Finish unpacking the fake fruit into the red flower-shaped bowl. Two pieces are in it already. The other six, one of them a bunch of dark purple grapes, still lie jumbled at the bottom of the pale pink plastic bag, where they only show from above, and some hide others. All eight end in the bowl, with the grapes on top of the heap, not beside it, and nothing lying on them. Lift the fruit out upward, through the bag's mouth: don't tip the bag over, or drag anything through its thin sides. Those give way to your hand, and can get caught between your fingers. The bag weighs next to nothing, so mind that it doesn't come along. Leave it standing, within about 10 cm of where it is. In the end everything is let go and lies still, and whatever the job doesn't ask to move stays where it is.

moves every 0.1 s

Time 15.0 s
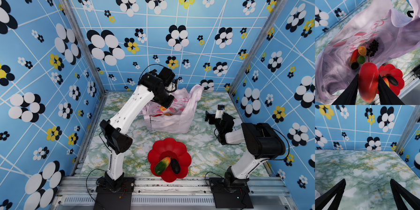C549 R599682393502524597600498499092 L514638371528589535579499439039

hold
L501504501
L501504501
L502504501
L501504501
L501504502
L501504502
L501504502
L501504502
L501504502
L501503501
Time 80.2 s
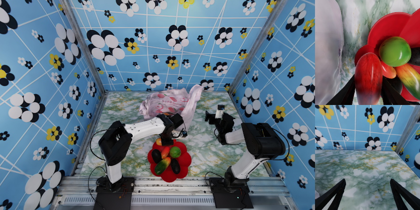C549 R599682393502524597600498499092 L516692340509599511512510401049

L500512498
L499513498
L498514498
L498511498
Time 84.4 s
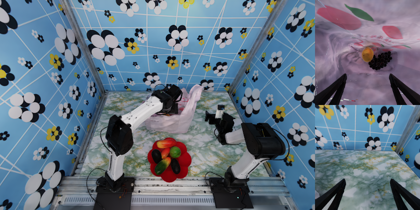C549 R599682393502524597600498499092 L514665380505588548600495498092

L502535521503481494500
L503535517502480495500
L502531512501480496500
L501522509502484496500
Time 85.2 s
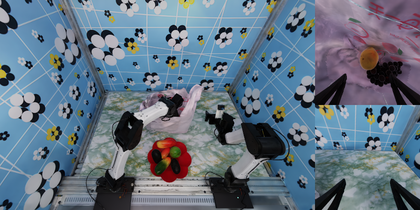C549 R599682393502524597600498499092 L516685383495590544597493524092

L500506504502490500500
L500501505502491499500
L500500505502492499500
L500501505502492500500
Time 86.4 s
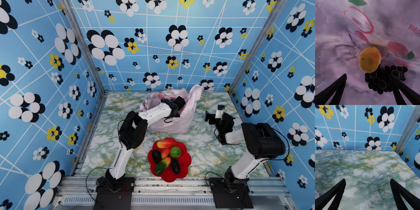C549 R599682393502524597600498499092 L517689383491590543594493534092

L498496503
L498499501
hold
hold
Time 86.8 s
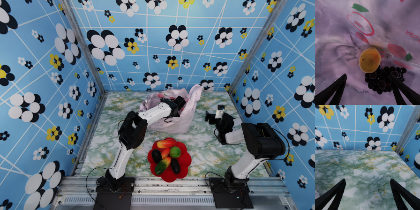C549 R599682393502524597600498499092 L516688384490589544593493536092

hold
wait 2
L502514505500505502500
L503525510500508503500
L504531512500510504500
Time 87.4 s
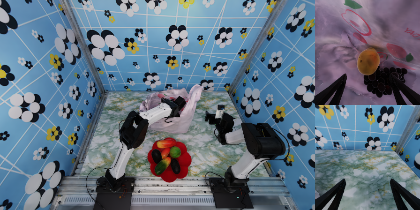C549 R599682393502524597600498499092 L517691385490589545594494533092

L502532511500509504500
L498527511500506502500
L498521510500504501500
L498518509500503500500
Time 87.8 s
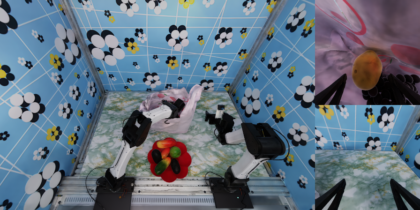C549 R599682393502524597600498499092 L517698388490589545596497528092

L499516507500503500500
L499515505
L499515504
L498517503
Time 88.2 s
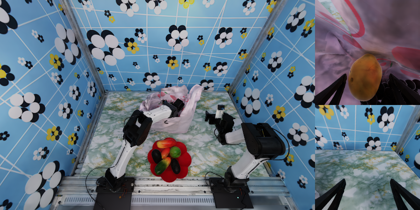C549 R599682393502524597600498499092 L518700390491588546596496528092

L497518503
L497517501498502501500
L497516499498502501500
L497515497497503501500
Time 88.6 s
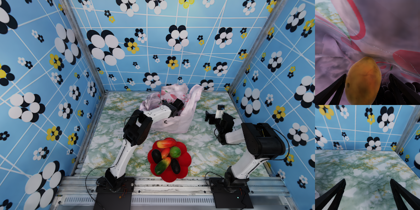C549 R599682393502524597600498499092 L518701392491588547596495528092

L497514496497503502493
L497514496497503502493
L497514495497502502486
L496513494496502502486
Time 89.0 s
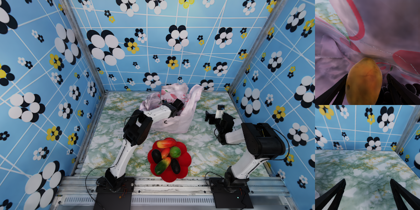C549 R599682393502524597600498499092 L517702392492588548596494527078

L497512494496502502486
L499510494497502501486
L501507495497502501486
L500505496498501500486
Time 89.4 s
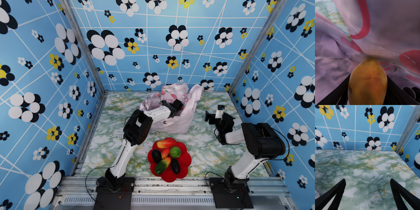C549 R599682393502524597600498499092 L516703392491588547596496526066

L500505496498500500486
L500505496498500500486
L499505496498500500493
L499505497498500500493
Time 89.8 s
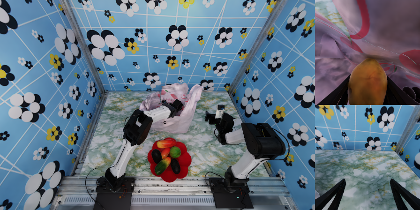C549 R599682393502524597600498499092 L517703392491588547597496526065

L499505496498499500493
L499505496
L499505496
L498505497
L498504497
L499505497
L499505496
L499504497
L499504497
L499504497
L499504497
L499504498
L499504498
L499504498
L500504498
L500504498
L500504498
L499504498
L499504498
L500504498
L500494495
L501484493
L500465489499500500490
L500447484
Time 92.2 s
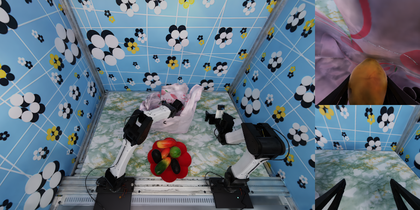C549 R599682393502524597600498499092 L516703391490589544596497527065

L500427480501504499490
L502428487504504497490
L505410494509506494490
L506419504512504493490
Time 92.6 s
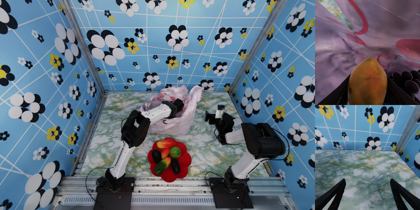C549 R599682393502524597600498499092 L514696382488593536597503523065

L504410504515508492490
L505421506515507492490
L503410502516511491490
L503424504514509492490
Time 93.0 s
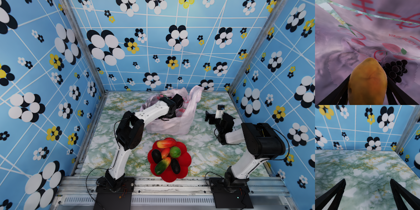C549 R599682393502524597600498499092 L515684381495592540599499516065

L499416502514513492490
L499429505513510494490
L497417504514514493490
L499424507514511493490
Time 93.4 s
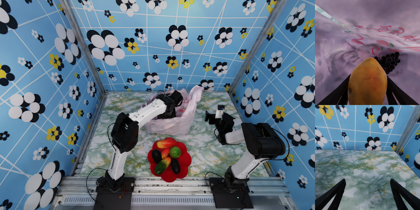C549 R599682393502524597600498499092 L514676378500592539600498504065

L500429510514508492490
L499419511514511491490
L499426510513509492490
L497412510512514491490
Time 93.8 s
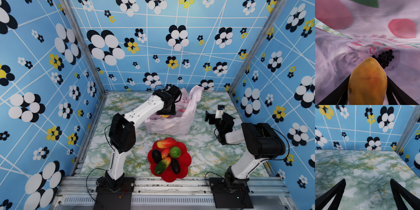C549 R599682393502524597600498499092 L514667379507592538600495495065

L497424508512510492490
L497422499510514492490
L496427489507518494490
L497426476505522493490
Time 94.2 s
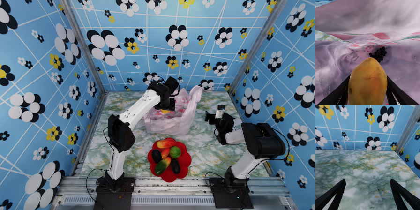C549 R599682393502524597600498499092 L515654377517592536598490482065

L498427470504524492490
L497446475504518494490
L496455484507511495490
L495463494509505495490
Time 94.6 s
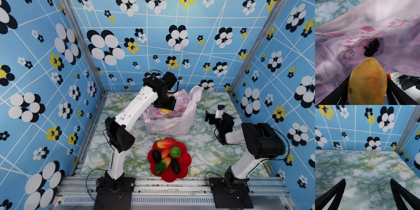C549 R599682393502524597600498499092 L515647370524594526593486467065

L496463500511503495490
L496462503512501495490
L496461504513501494490
L497462504512500494490
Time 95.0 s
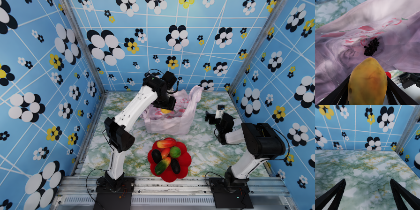C549 R599682393502524597600498499092 L515645370525593527592485465065

L497467503511500495490
L498476505509499496490
L499490505505499498490
L501501505
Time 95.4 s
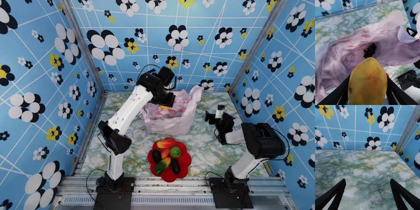C549 R599682393502524597600498499092 L514636370530589535592484463065

L501506504
L501507502
L501507501
L501508500
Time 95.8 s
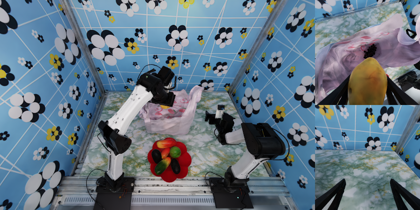C549 R599682393502524597600498499092 L514636371530588536592484464065

L500507500
L500506500
L501503500
L501502500
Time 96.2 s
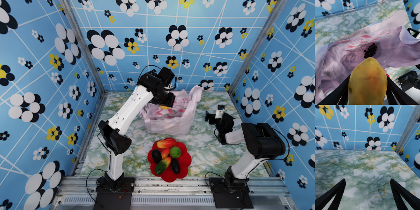C549 R599682393502524597600498499092 L514638370529589535592484464065

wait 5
L506506487497500501490
L512510474495500501490
L513513466494500501490
L516509458494500499490
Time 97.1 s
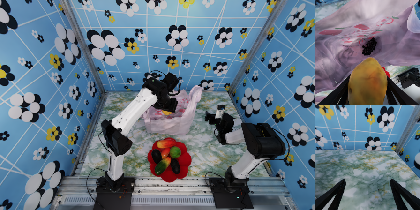C549 R599682393502524597600498499092 L517645364525593528592486464065

L513500457496499498490
L511494460498497496490
L511497461498497497490
L511503461497497499490
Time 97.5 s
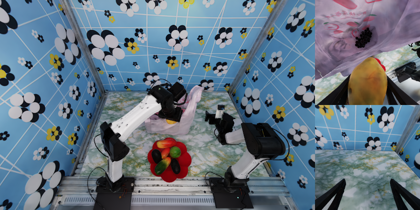C549 R599682393502524597600498499092 L522649352525594522592484464065

L510506463497497500490
L510509464496496500490
L509510464497496501490
L508508466497496501490
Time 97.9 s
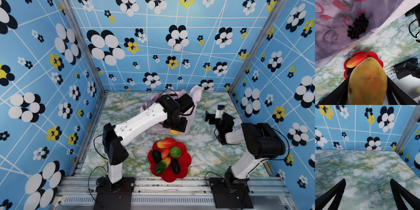C549 R599682393502524597600498499092 L527656340521596516593486465065

L508510466498496501490
L508513467498496502490
L506514469498496503490
L507516470498496504490
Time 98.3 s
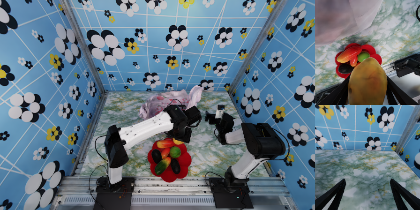C549 R599682393502524597600498499092 L531663329517598513593488466065

L507520471498495505490
L506525473498496506490
L505532473498496508490
L505535474499496509490
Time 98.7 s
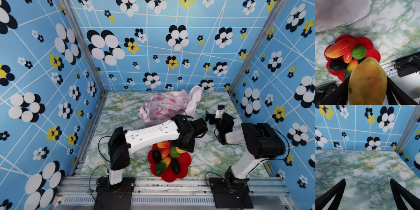C549 R599682393502524597600498499092 L535670320512599510594492468065

L505533476499496508490
L504534479500496507490
L502533483500497506490
L501531486501497506490
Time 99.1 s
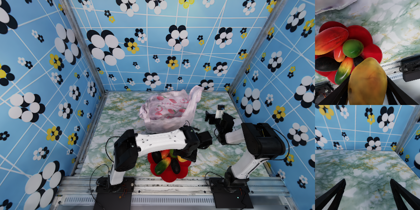C549 R599682393502524597600498499092 L537682313505599509595498469065

L500521491501498504490
L499517494501498503490
L496515496501498503490
L495516496501498503490
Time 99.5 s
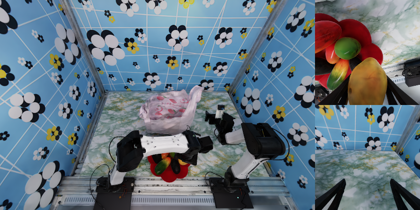C549 R599682393502524597600498499092 L538687312505599509596498471065

L495517495501499504490
L495514496501499504490
L495511497501500504490
L494510497501500503490
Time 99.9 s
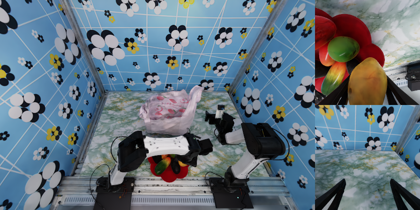C549 R599682393502524597600498499092 L539691311504599509596499471065

L493511497500500504490
L493512497500500504490
L494509497500500504490
L493506497500500504514
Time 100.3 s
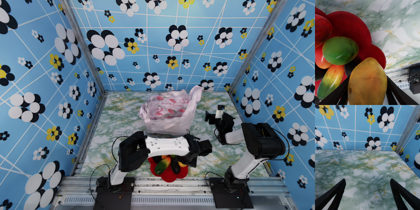C549 R599682393502524597600498499092 L539694311504599509596499471066

L492504497500500504514
L492502497500500504511
L491503496500500504500
L491503496500500504500
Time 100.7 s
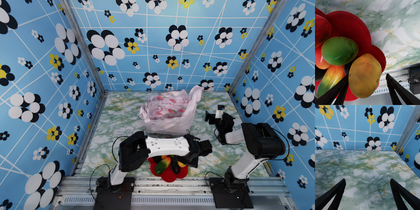C549 R599682393502524597600498499092 L539694311504599509596499471078

L492502497500500504500
L495500498
L496500499
L497500500
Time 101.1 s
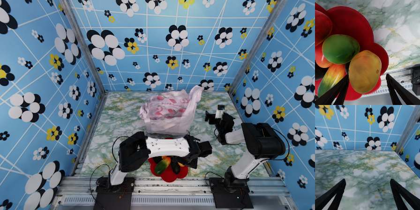C549 R599682393502524597600498499092 L538694311502600509596501471078

L498500500
hold
hold
hold
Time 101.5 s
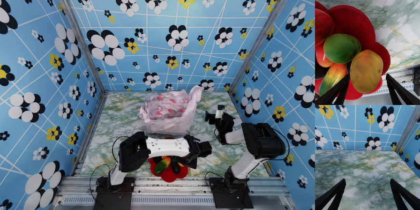C549 R599682393502524597600498499092 L537695311501600509596502471078

hold
L501487500500500499500
L500474499500500498500
L498452502500501495500
L495435505500502491500
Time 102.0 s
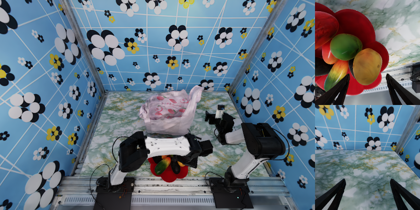C549 R599682393502524597600498499092 L537690311500600509596503471078

L489421513500505486500
L485414519501507483500
L481418529503510483500
L480425533505514484500
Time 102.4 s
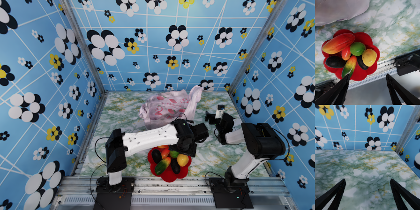C549 R599682393502524597600498499092 L533666318515598512594490468078

L480436537509518487506
L481442539512521488506
L484451538515523490506
L486457536516523492500
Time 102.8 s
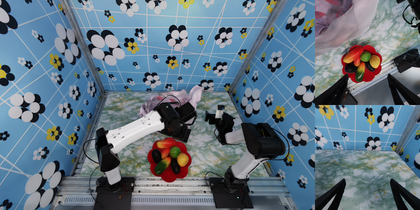C549 R599682393502524597600498499092 L526653332524595519588487454085

L490464528515521493500
L492467531516520493500
L493467534518520493500
L495468533518518492500
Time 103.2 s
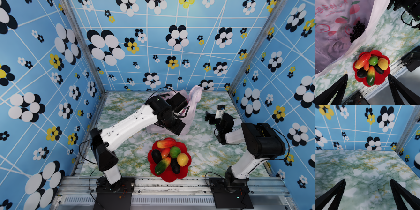C549 R599682393502524597600498499092 L521649342527593524580493440086

L498468537519517492506
L499469540520517491506
L500471543520516492500
L502475546519514491500
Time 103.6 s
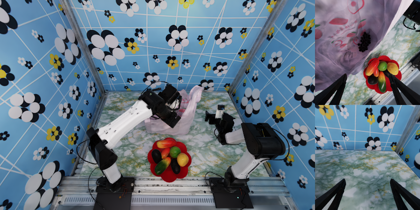C549 R599682393502524597600498499092 L517646354531589533572501431091

L505479547517512491500
L507483547516511491500
L510494548512511491500
L512502547509511491500
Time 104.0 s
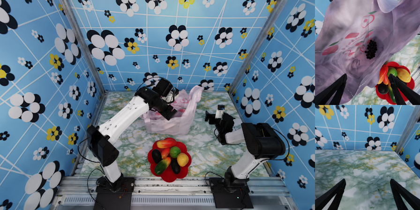C549 R599682393502524597600498499092 L515646367535585539568505427091

L513505545507510491500
L512511538506512494500
L511515532506515496500
L510516528506516498500
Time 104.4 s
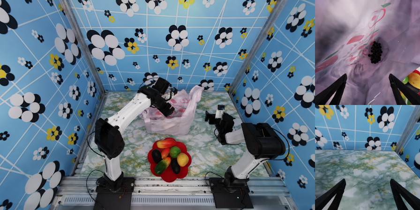C549 R599682393502524597600498499092 L515656377537586535563505422091

L507521524507519502500
L504527521507521506500
L504519515507518504500
L506523512506518506500
